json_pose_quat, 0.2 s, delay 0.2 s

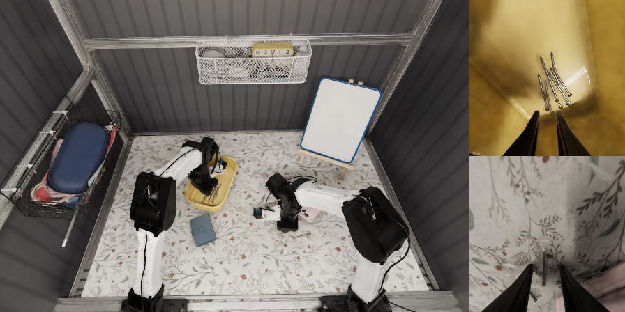R 269 -127 13, 1 1 -100, 99 -12 1, 40. L 401 167 42, -2 1 -100, -68 -74 1, 23. Camera -102 39 890, 62 1 -78, -1 -100 -2
{"right": {"position": [0.269, -0.127, 0.013], "rotation": [0.002, -0.749, -0.663, -0.008], "gripper": 0.040}, "left": {"position": [0.401, 0.167, 0.042], "rotation": [0.001, 0.931, -0.364, -0.010], "gripper": 0.023}}

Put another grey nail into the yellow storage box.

{"right": {"position": [0.265, -0.130, 0.004], "rotation": [0.000, -0.749, -0.663, 0.002]}, "left": {"position": [0.388, 0.179, 0.089], "rotation": [0.000, 0.940, -0.342, -0.011], "gripper": 0.025}}
